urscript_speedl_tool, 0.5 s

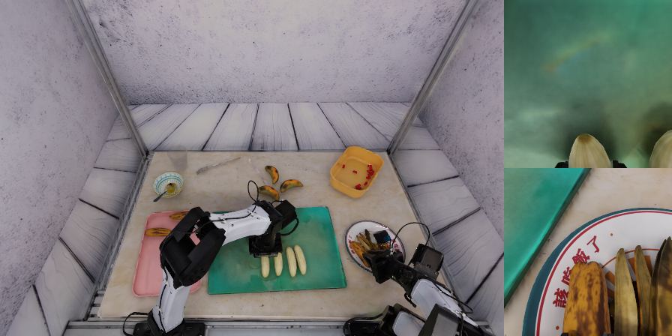R 376 839 359, -34 62 71, 91 2 42, 16. L 35 854 370, 0 100 0, 100 0 5, 23. Camera 888, -1 75 66, 100 1 0

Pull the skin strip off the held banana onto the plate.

speedl(in_tool([0.001, 0.002, 0.000, -0.01, -0.01, -0.01]), a=5) # right
rq_move(167) # right
speedl(in_tool([0.000, -0.001, 0.001, 0.00, 0.00, 0.01]), a=5) # left
rq_move(139) # left
